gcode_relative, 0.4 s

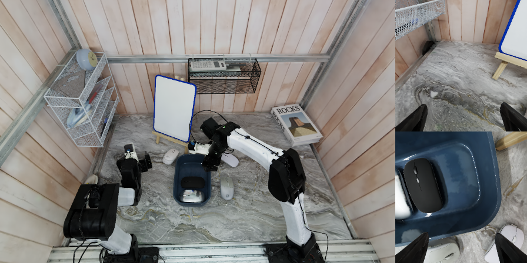R 354 -1 100, 5 25 -97, 96 -29 -2, 80. L 396 337 101, 93 19 -32, 20 -98 -1, 90. Camera -104 60 881, 63 -2 -77, -3 -100 0

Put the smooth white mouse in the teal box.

T1 G91 G1 X46.6 Y-70.4 Z-22.3 A-1.3 B0.4 C-15.1 S81.2
